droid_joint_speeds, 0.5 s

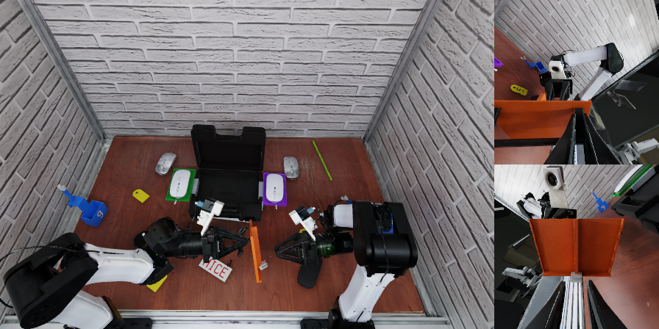R joints -2 103 44 -90 -80 -103, 177 -145 145, -11 99 -9, 68 1 -73, 31. L joints -46 87 24 70 43 -53, 171 -38 218, 2 -100 9, -65 6 76, 11. Camera -119 -43 881, 63 -1 -77, 0 -100 2

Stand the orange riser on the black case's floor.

[0.28, -0.57, -0.25, 1.41, -0.15, 1.74, 0.67, -0.01, -0.01, -0.01, 0.01, -0.01, -0.01, 1.00]
